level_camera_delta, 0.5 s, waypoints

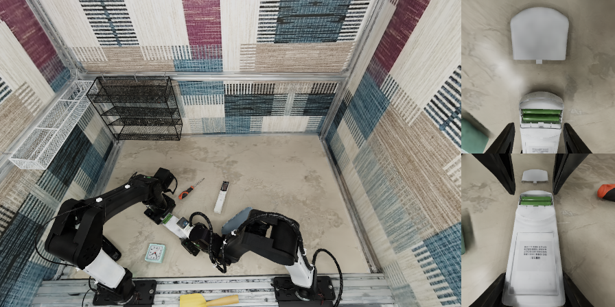R -184 875 305, -69 56 46, 56 0 83, 54. L -277 845 366, 0 100 -1, 55 1 84, 51. Camera 890, -1 77 64, 100 1 0

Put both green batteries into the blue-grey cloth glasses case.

R500500500500500500482 L501524501500500500499
